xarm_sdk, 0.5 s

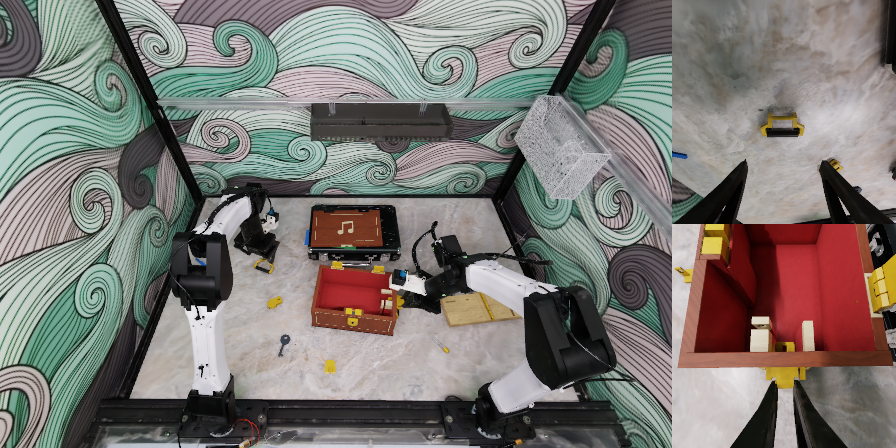R 271 -146 70, 7 57 -82, 99 -13 -1, 17. L 420 275 75, -1 0 -100, -38 -93 0, 74. Camera -139 40 871, 65 1 -76, 0 -100 0
right.set_servo_cartesian([270.6, -145.7, 70.4, -179.6, -35.1, 82.3])
right.set_gripper_position(158)
left.set_servo_cartesian([420.1, 275.1, 74.8, 179.8, 0.4, -22.1])
left.set_gripper_position(678)

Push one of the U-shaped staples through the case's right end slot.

right.set_servo_cartesian([272.1, -145.3, 71.9, -179.2, -34.7, 82.1])
right.set_gripper_position(263)
left.set_servo_cartesian([420.0, 274.9, 75.0, 179.8, 0.4, -22.1])
left.set_gripper_position(682)
